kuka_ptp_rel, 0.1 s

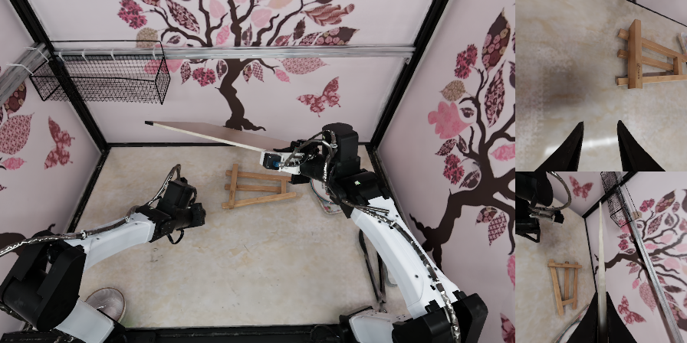R joints 17 73 75 -24 -25 -67, 357 -119 365, 68 65 -35, 59 -19 79, 8. L joints -29 91 51 -13 -4 -34, 352 125 92, 56 -22 -80, 2 -96 27, 44. Camera -126 -52 873, 64 -2 -77, -3 -100 1

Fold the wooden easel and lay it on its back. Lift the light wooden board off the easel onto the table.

R: PTP_REL {A1 0.48, A2 1.08, A3 -0.73, A4 1.82, A5 -0.24, A6 0.07}
R: GRIP(0.0)
L: PTP_REL {A1 1.10, A2 -1.75, A3 -1.75, A4 0.56, A5 0.41, A6 0.19}
